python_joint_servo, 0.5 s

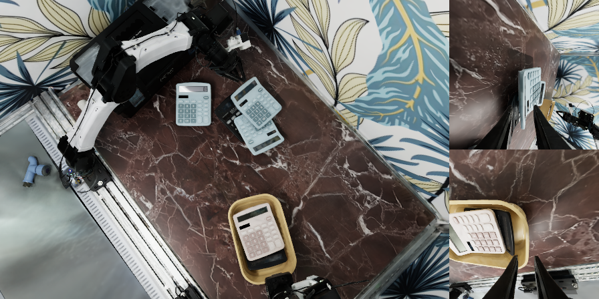R joints -14 80 57 -65 -7 12, 230 -338 102, 4 12 -99, -43 -89 -12, 26. L joints 1 143 124 -49 50 -23, 552 190 86, 24 -75 -61, 12 -60 79, 33. Camera 239 -108 923, 14 17 -97, 77 -64 0
right.servo_j([-0.248, 1.399, 0.994, -1.130, -0.124, 0.206])
right.gripper.move(0.026)
left.servo_j([0.015, 2.495, 2.164, -0.857, 0.867, -0.399])
left.gripper.move(0.033)

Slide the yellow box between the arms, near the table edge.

right.servo_j([-0.236, 1.436, 0.904, -1.004, -0.125, 0.219])
left.gripper.move(0.034)
